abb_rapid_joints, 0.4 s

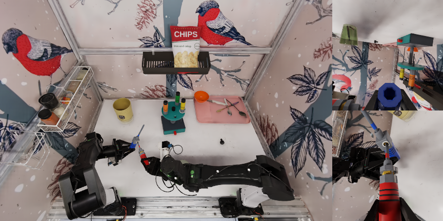R joints 80 90 56 12 18 74, 146 151 205, 48 80 -36, 18 -49 -85, 26. L joints 23 75 42 -56 70 -96, 241 235 156, 36 -86 -36, 90 42 -9, 26. Camera -131 57 885, 65 0 -76, 0 -100 0
T_ROB_R: MoveAbsJ [79.6,90.1,55.8,12.3,18.0,73.5], vmax, fine, tool0;
T_ROB_R: g_MoveTo 25.7;
T_ROB_L: MoveAbsJ [22.7,75.2,42.4,-56.3,70.2,-95.7], vmax, fine, tool0;
T_ROB_L: g_MoveTo 25.9;

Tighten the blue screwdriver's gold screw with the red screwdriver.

T_ROB_R: MoveAbsJ [77.7,91.9,44.5,40.6,13.7,86.7], vmax, fine, tool0;
T_ROB_R: g_MoveTo 0.0;
T_ROB_L: MoveAbsJ [22.7,75.3,42.5,-56.6,70.8,-95.0], vmax, fine, tool0;
T_ROB_L: g_MoveTo 0.0;
